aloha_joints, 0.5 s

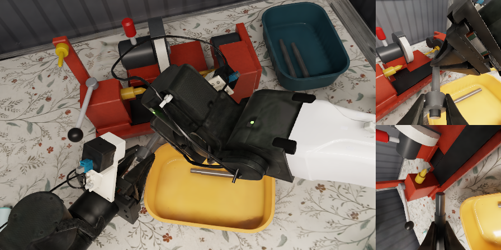R joints 49 91 70 -25 15 92, 318 -1 178, 62 34 -71, -50 -52 -69, 12. L joints -41 65 21 30 3 0, 266 57 176, 69 -68 -24, -70 -71 0, 29. Camera 61 -12 625, 48 -4 -88, -22 -97 -8
[-0.724, 1.135, 0.370, 0.531, 0.045, 0.008, 0.31, 0.848, 1.590, 1.215, -0.437, 0.269, 1.601, 0.13]

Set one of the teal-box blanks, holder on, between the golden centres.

[-0.727, 1.130, 0.373, 0.534, 0.041, 0.009, 0.48, 0.851, 1.592, 1.218, -0.438, 0.273, 1.603, 0.00]
